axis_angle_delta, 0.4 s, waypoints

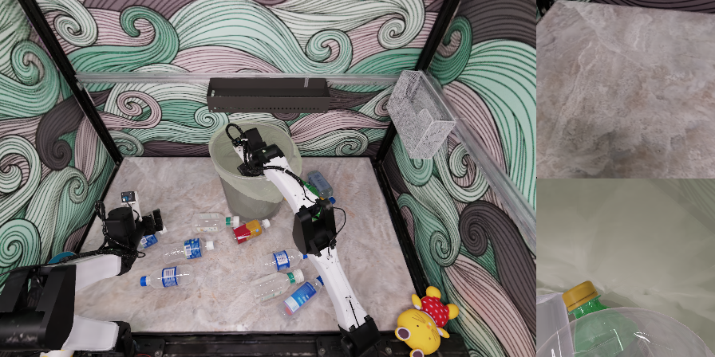R 561 -17 131, 55 20 -81, 59 -78 21, 58. L 384 335 112, 88 15 -46, 16 -99 -1, 94. Camera -128 -64 881, 65 -1 -76, -1 -100 1

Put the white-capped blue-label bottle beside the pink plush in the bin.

right position: -0.1 -0.1 0.0; rotation: -0.57 -0.81 0.12 0.1; gripper: 1.8
left position: 0.0 0.0 0.0; gripper: 9.4
